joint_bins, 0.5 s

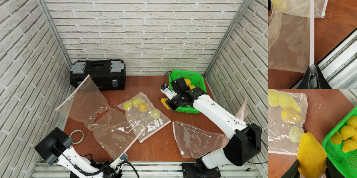R joints 25 86 74 -51 4 -17, 336 -162 182, 44 14 -89, 61 -77 18, 46. L joints -124 70 26 -59 -42 -81, 36 156 52, 65 -23 -72, -61 -72 -32, 12. Camera -127 67 883, 63 -1 -78, -1 -100 0

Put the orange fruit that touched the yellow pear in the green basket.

83 143 149 109 121 145 118 128 128 128 128 128 128 26
